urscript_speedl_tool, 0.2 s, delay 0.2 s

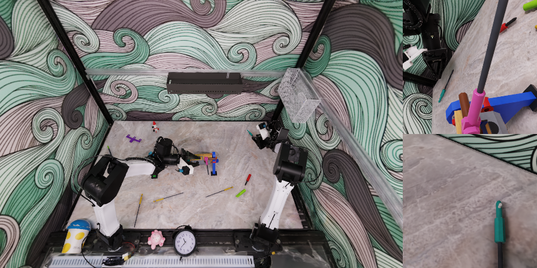R 343 831 689, -45 49 75, 85 -4 53, 32. L -14 752 465, 96 27 9, -19 84 -51, 36. Camera 896, 1 76 65, 100 -1 0

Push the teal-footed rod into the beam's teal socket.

speedl(in_tool([-0.003, 0.027, 0.009, -0.06, 0.02, 0.09]), a=5) # right
rq_move(164) # right
speedl(in_tool([0.000, 0.000, 0.000, 0.00, 0.00, 0.00]), a=5) # left
rq_move(157) # left
